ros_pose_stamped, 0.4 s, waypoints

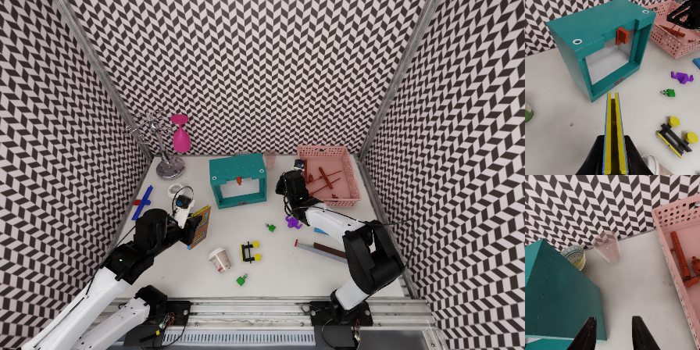R 444 -137 172, 89 14 -44, -2 -94 -34, 32. L 245 174 216, 76 -42 -49, -48 -88 1, 14. Camera -119 -55 878, 64 1 -77, 0 -100 -1
right_pose: {position: {x: 0.4440, y: -0.1373, z: 0.1722}, orientation: {x: -0.843, y: 0.097, z: -0.510, w: 0.144}}
right_gripper: {position: 0.0322}
left_pose: {position: {x: 0.2446, y: 0.1742, z: 0.2161}, orientation: {x: 0.838, y: -0.212, z: 0.487, w: 0.127}}
left_gripper: {position: 0.0139}

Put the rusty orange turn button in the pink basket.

right_pose: {position: {x: 0.3996, y: -0.0889, z: 0.1870}, orientation: {x: -0.786, y: 0.050, z: -0.607, w: 0.109}}
right_gripper: {position: 0.0327}
left_pose: {position: {x: 0.2623, y: 0.2146, z: 0.2285}, orientation: {x: 0.851, y: -0.152, z: 0.458, w: 0.206}}
left_gripper: {position: 0.0000}
